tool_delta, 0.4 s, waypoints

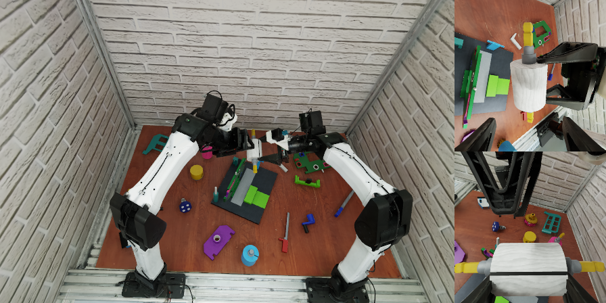R 139 619 492, -92 37 9, -1 -28 96, 66. L 69 582 465, 68 69 24, 74 -65 -20, 71. Camera 905, 3 79 61, 100 -4 0

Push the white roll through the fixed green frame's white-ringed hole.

R512486503502504497488 L501498520501500498499
